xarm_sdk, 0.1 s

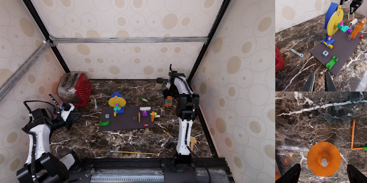R 460 -322 86, 3 0 -100, 13 -99 0, 79. L 242 302 208, 65 -61 -45, -68 -73 0, 18. Camera -127 -56 885, 64 -1 -77, -1 -100 0
right.set_servo_cartesian([460.1, -321.9, 86.2, 179.9, -1.8, 7.6])
right.set_gripper_position(704)
left.set_servo_cartesian([241.7, 301.8, 207.7, 179.5, -63.0, -42.6])
left.set_gripper_position(164)

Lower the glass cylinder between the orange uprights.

right.set_servo_cartesian([462.3, -319.4, 65.6, 179.9, -1.5, 6.3])
right.set_gripper_position(703)
left.set_servo_cartesian([241.8, 301.8, 207.8, 179.5, -63.0, -42.6])
left.set_gripper_position(160)
